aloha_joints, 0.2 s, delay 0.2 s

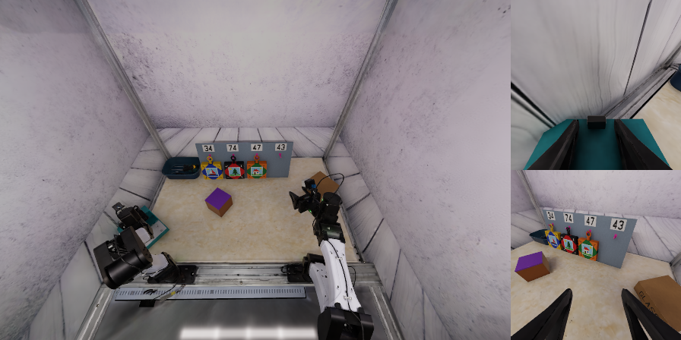R joints -9 41 31 -10 -34 -10, 286 -259 253, 87 41 -27, 42 -91 -1, 64. L joints 42 75 17 33 -12 -6, 240 563 114, 54 74 -40, 81 -59 0, 46. Camera -142 -67 893, 66 0 -75, 0 -100 0
[0.729, 1.310, 0.302, 0.570, -0.211, -0.100, 0.53, -0.161, 0.711, 0.537, -0.170, -0.591, -0.173, 0.74]

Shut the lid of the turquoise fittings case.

[0.741, 1.403, 0.337, 0.608, -0.201, -0.090, 0.52, -0.161, 0.711, 0.537, -0.170, -0.591, -0.173, 0.75]
